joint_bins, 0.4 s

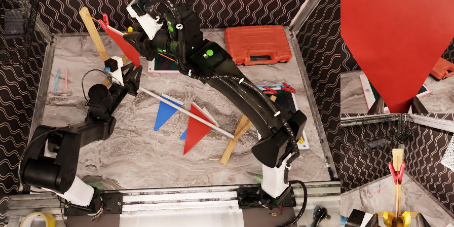R joints 40 117 121 -19 -18 -4, 435 122 366, 51 82 -25, 85 -53 -1, 42. L joints -15 100 37 63 19 -14, 437 137 190, 84 -54 0, -53 -82 24, 33. Camera -7 29 866, 37 -1 -93, -4 -100 -1

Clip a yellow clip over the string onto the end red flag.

128 126 128 126 128 128 117 128 128 128 128 128 128 83
